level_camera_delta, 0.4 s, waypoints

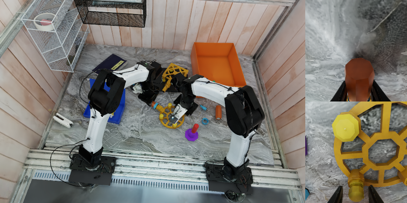R 169 852 455, 1 100 1, -76 1 65, 37. L 2 869 524, 14 99 -10, 57 0 82, 30. Camera 894, 1 85 52, 100 -1 0

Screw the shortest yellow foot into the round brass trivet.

R497499500501487501499 L501500501500500500470
